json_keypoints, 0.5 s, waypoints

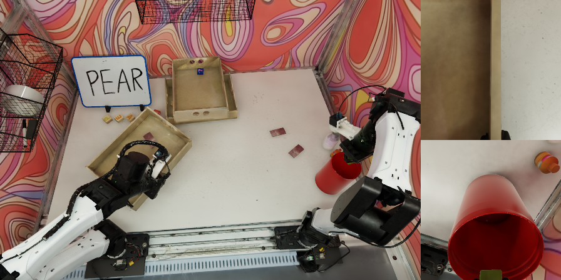R 187 -424 186, 2 -4 -100, 42 -91 4, 13. L 197 157 100, 52 -37 -77, -65 -76 -8, 7. Camera -136 -4 870, 51 -1 -86, -5 -100 -2
{"right": {"points": [184.8, -419.6, 306.3, 180.5, -409.1, 185.7, 194.4, -439.4, 187.2]}, "left": {"points": [134.0, 201.8, 191.7, 188.3, 147.1, 98.8, 205.6, 167.2, 100.8]}}

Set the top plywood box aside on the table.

{"right": {"points": [190.1, -433.8, 298.0, 188.5, -427.3, 177.8, 196.8, -445.5, 178.3]}, "left": {"points": [196.0, 297.5, 193.6, 279.0, 286.3, 107.0, 282.0, 305.9, 109.6]}}
